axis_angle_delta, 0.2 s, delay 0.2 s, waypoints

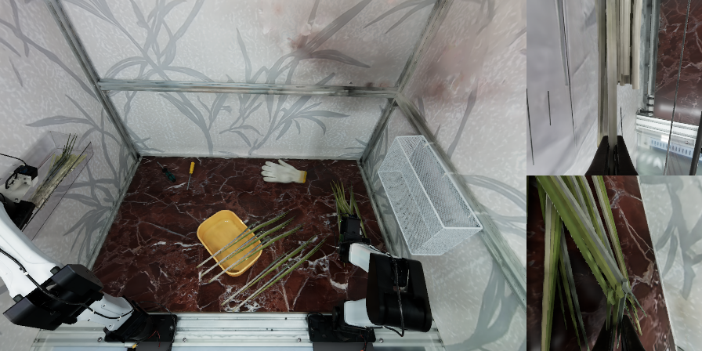R 261 -436 35, 33 -60 -73, -25 -80 55, 6. L 183 556 359, 25 42 -87, -1 -90 -44, 6. Camera -109 -39 895, 64 -2 -77, 0 -100 3

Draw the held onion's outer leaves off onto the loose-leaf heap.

right position: -0.1 -0.3 0.2; rotation: -0.86 0.33 -0.39 0.4; gripper: 0.5
left position: 0.1 0.0 -0.3; rotation: -0.42 0.88 -0.20 0.8; gripper: 0.3
